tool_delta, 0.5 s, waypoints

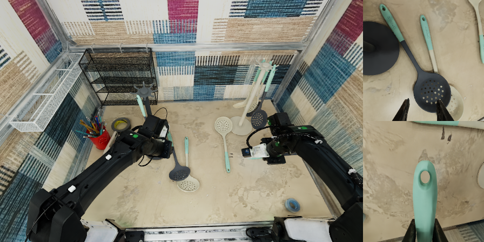R 345 651 331, 3 98 22, -4 -21 98, 18. L -67 629 347, 34 87 35, 93 -25 -26, 33. Camera 795, -1 78 63, 100 1 0

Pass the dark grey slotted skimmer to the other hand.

R495581415459512572482 L505491589547474452499
